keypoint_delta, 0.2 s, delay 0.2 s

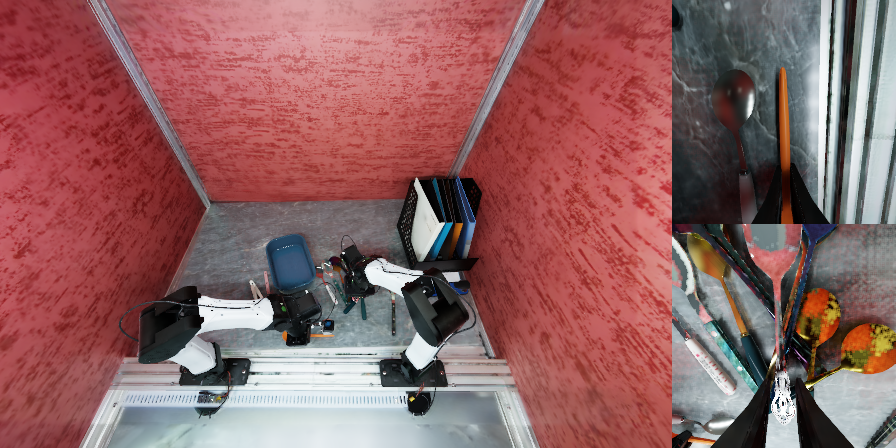R 80 869 391, -9 99 13, 100 9 4, 25. L -88 883 242, 26 96 0, 0 0 -100, 7. Camera 901, 1 77 64, 100 -1 0

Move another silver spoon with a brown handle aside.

R500500500525502501475498499 L500500500500500489500500511
